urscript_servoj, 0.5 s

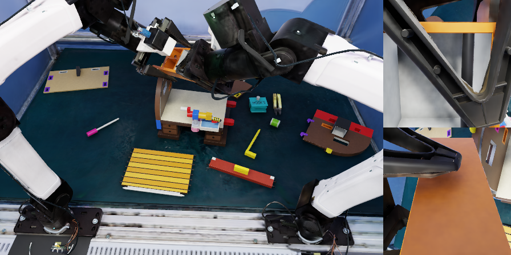R joints 63 70 80 -44 12 61, 192 -9 321, 55 60 -58, 14 -75 -64, 38. L joints -30 86 92 -58 50 92, 235 14 320, -5 -86 -51, -65 42 -63, 77. Camera -296 -34 686, 67 3 -74, 4 -100 0
servoj([1.0959, 1.2186, 1.3886, -0.7766, 0.2096, 1.0598]) # right
rq_move(156) # right
servoj([-0.5266, 1.4971, 1.6141, -1.0085, 0.8657, 1.6045]) # left
rq_move(51) # left

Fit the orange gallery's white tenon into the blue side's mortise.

servoj([1.0984, 1.2069, 1.3755, -0.7755, 0.2140, 1.0569]) # right
rq_move(255) # right
servoj([-0.3632, 1.5555, 1.8476, -1.2832, 0.8952, 1.9194]) # left
rq_move(50) # left
